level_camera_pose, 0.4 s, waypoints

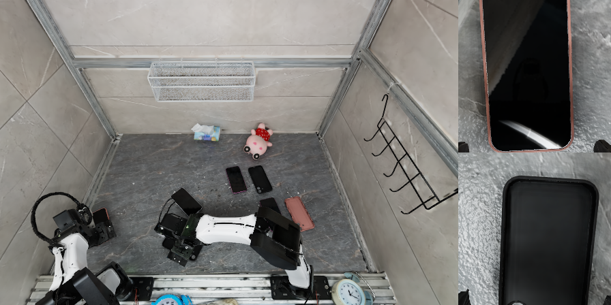R -167 846 251, -29 95 11, 36 0 93, 91. L -492 844 281, -19 92 35, 87 -1 49, 91. Camera 888, 0 77 64, 100 0 0
R458711313471595511536500593091 L377711320481592535587499549091

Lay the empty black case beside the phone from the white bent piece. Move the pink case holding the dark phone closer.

R456716315470595512539500592091 L375716322478591535585501552091
